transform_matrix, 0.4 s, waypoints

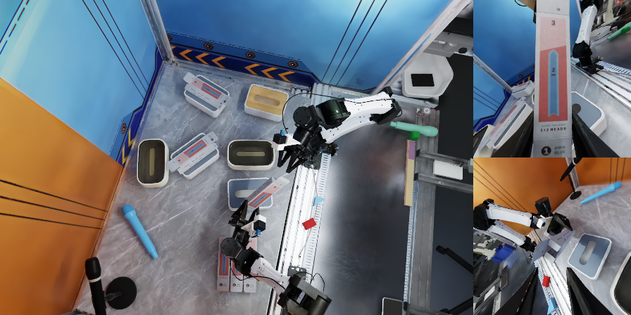R 146 -108 293, 31 87 -39, 69 -48 -53, 42. L 231 31 172, -13 -99 -9, -86 15 -49, 48. Camera 250 190 1299, 6 -28 -96, -98 -20 0
right matrix: 0.651 0.693 0.310 0.146 0.101 -0.484 0.869 -0.108 0.752 -0.535 -0.385 0.293; gripper: 0.042
left matrix: -0.499 -0.857 -0.127 0.231 -0.011 0.153 -0.988 0.031 0.866 -0.492 -0.086 0.172; gripper: 0.048

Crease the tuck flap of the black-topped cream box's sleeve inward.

right matrix: 0.856 0.411 0.313 0.143 -0.097 -0.467 0.879 -0.084 0.507 -0.783 -0.360 0.307; gripper: 0.052
left matrix: -0.499 -0.857 -0.130 0.233 -0.009 0.155 -0.988 0.031 0.866 -0.492 -0.085 0.170; gripper: 0.036
